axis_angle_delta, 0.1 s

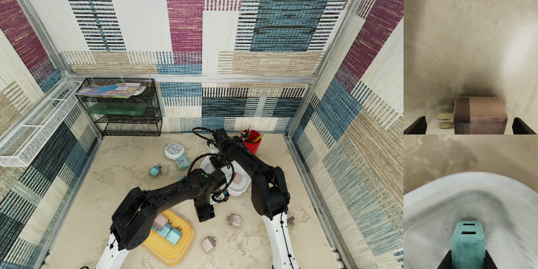R 490 -116 45, 24 15 -96, 49 -87 -1, 27. L 275 -33 30, 0 0 -100, -95 -30 0, 84. Camera -44 -18 840, 69 -2 -73, -2 -100 1

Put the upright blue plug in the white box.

right position: -0.2 0.0 -0.6; rotation: -0.36 0.89 0.29 0.5; gripper: 0.0
left position: -0.2 0.4 -0.8; rotation: 0.82 0.53 0.21 1.1; gripper: 8.5
